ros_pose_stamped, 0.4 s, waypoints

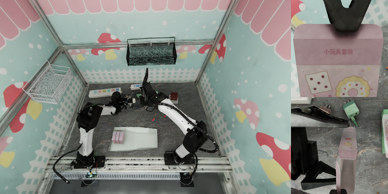R 340 -80 230, 56 29 -77, 23 -95 -19, 3. L 390 -56 167, 7 -100 2, -80 -6 -59, 91. Camera -152 -93 922, 60 0 -80, -3 -100 -2
right_pose: {position: {x: 0.3400, y: -0.0801, z: 0.2302}, orientation: {x: -0.939, y: -0.077, z: -0.310, w: 0.128}}
right_gripper: {position: 0.0030}
left_pose: {position: {x: 0.3900, y: -0.0563, z: 0.1670}, orientation: {x: 0.335, y: -0.614, z: 0.648, w: 0.301}}
left_gripper: {position: 0.0914}

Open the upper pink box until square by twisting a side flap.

right_pose: {position: {x: 0.3399, y: -0.0803, z: 0.2302}, orientation: {x: -0.939, y: -0.077, z: -0.311, w: 0.128}}
right_gripper: {position: 0.0009}
left_pose: {position: {x: 0.3919, y: -0.0585, z: 0.1673}, orientation: {x: 0.339, y: -0.613, z: 0.648, w: 0.300}}
left_gripper: {position: 0.0927}
